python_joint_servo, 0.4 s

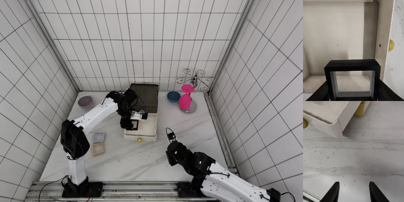R joints 53 41 34 -48 18 24, 164 -172 140, 57 25 -78, 40 -92 0, 50. L joints -34 113 107 -77 8 58, 317 56 169, 0 -20 -98, -100 6 -2, 69. Camera -127 -62 902, 65 0 -76, 0 -100 0
right.servo_j([0.927, 0.707, 0.591, -0.836, 0.312, 0.424])
right.gripper.move(0.050)
left.servo_j([-0.598, 1.977, 1.868, -1.341, 0.147, 1.009])
left.gripper.move(0.069)

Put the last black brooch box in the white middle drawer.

right.servo_j([0.651, 0.666, 0.545, -0.779, 0.080, 0.107])
left.servo_j([-0.607, 1.974, 1.879, -1.321, 0.143, 1.001])
left.gripper.move(0.058)
